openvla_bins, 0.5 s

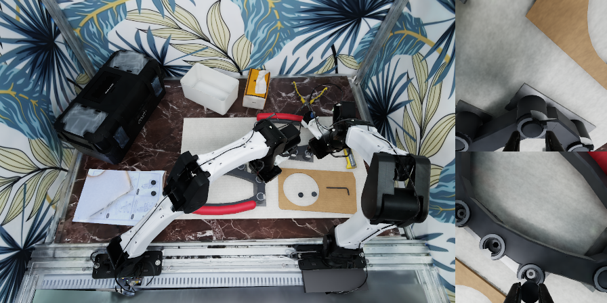R 295 -13 939, -24 16 96, 83 -48 29, 16. L 113 84 905, 1 50 87, 57 71 -41, 24. Camera 887, -1 -49 -87

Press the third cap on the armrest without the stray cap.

128 131 133 128 128 128 4 128 129 128 129 129 127 0
